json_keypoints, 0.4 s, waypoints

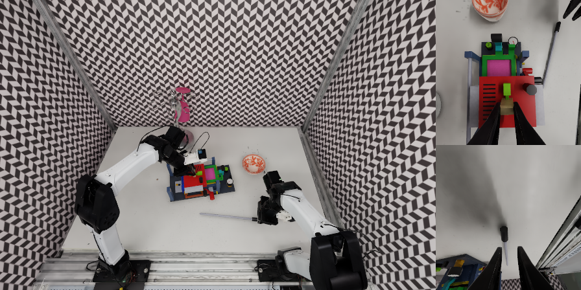R 179 -229 54, -2 25 -97, -99 13 5, 26. L 347 52 146, 7 -48 -87, -99 -17 1, 20. Camera -107 -60 880, 63 0 -77, 0 -100 -1
{"right": {"points": [181.2, -258.7, 170.6, 201.8, -231.7, 53.2, 156.0, -225.5, 55.8]}, "left": {"points": [337.8, 109.6, 250.9, 327.2, 48.2, 146.5, 366.3, 54.8, 146.1]}}

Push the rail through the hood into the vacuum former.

{"right": {"points": [183.6, -257.8, 175.0, 211.0, -231.9, 58.7, 164.2, -225.6, 58.7]}, "left": {"points": [337.8, 109.6, 250.9, 333.2, 49.2, 146.4, 360.2, 53.8, 146.2]}}
